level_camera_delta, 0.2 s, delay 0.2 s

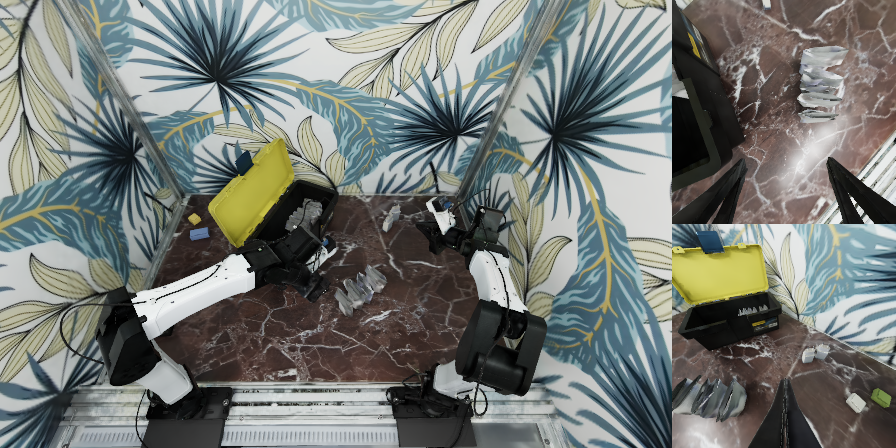R 240 659 520, -62 38 68, 74 0 67, 0. L -54 714 382, 35 88 33, 69 0 -72, 83. Camera 894, 0 78 62, 100 0 0

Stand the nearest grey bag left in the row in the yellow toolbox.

R500500500500500500500 L519534452499506500501
